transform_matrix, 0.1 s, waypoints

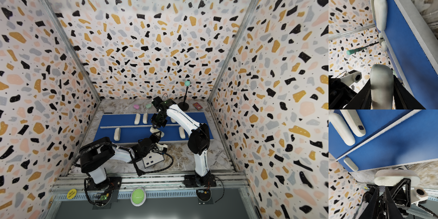R 302 -8 182, -4 38 -92, -38 -86 -33, 11. L 281 -36 119, 82 -53 -24, -4 36 -93, 36. Camera -139 -40 873, 66 -4 -75, -3 -100 3
right matrix: 0.922 -0.384 -0.044 0.302 -0.341 -0.861 0.378 -0.008 -0.183 -0.334 -0.925 0.182; gripper: 0.011
left matrix: -0.577 -0.040 0.816 0.281 -0.769 0.363 -0.526 -0.036 -0.275 -0.931 -0.240 0.119; gripper: 0.036

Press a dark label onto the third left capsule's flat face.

right matrix: 0.923 -0.383 -0.048 0.302 -0.339 -0.864 0.372 -0.006 -0.184 -0.327 -0.927 0.174; gripper: 0.006
left matrix: -0.569 -0.048 0.821 0.282 -0.777 0.358 -0.518 -0.036 -0.269 -0.933 -0.241 0.119; gripper: 0.019
